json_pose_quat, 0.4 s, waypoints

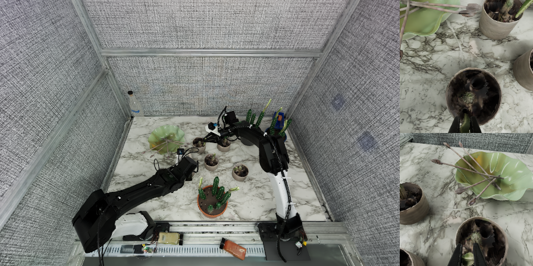R 448 32 115, -9 91 -41, 99 12 5, 11. L 263 150 109, 67 -4 -74, -1 -100 4, 11. Camera -134 70 876, 64 0 -77, 0 -100 1
{"right": {"position": [0.448, 0.032, 0.115], "rotation": [0.393, -0.548, -0.638, -0.373], "gripper": 0.011}, "left": {"position": [0.263, 0.150, 0.109], "rotation": [0.021, 0.933, 0.004, 0.358], "gripper": 0.011}}

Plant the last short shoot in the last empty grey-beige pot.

{"right": {"position": [0.449, 0.034, 0.093], "rotation": [0.395, -0.552, -0.636, -0.368], "gripper": 0.006}, "left": {"position": [0.267, 0.148, 0.092], "rotation": [0.021, 0.934, -0.001, 0.356], "gripper": 0.008}}
